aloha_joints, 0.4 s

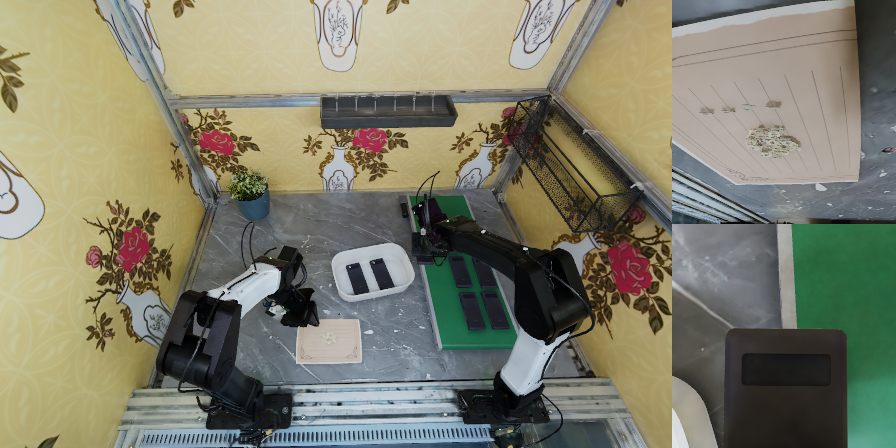R joints 21 106 76 -37 13 22, 414 -183 104, 45 -7 -89, -8 -100 4, 47. L joints -17 90 50 -53 30 -92, 200 151 70, -19 -47 -86, 96 -28 -5, 3. Camera -119 85 871, 64 0 -77, -2 -100 -2
[-0.296, 1.570, 0.875, -0.919, 0.532, -1.605, 0.03, 0.368, 1.845, 1.328, -0.641, 0.226, 0.391, 0.50]

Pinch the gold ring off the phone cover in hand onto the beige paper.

[-0.304, 1.487, 0.728, -0.807, 0.441, -1.614, 0.00, 0.246, 1.941, 1.452, -0.598, 0.126, 0.237, 0.04]
